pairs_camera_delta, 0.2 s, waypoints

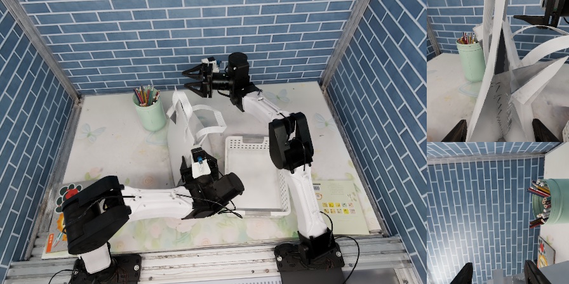R -91 -213 861, -99 -7 8, 3 57 82, 50. L -61 48 802, -32 -69 64, 95 -26 18, 64. Camera 860, -1 -55 -83

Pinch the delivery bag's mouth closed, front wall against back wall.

R: position x=+0 y=+0 z=+0 rotation rx=+0.4 ry=+0.3 rz=+0.3 grip=+1 | L: position x=+0 y=+0 z=+0 rotation rx=+0.0 ry=-0.5 rz=-0.6 grip=-2
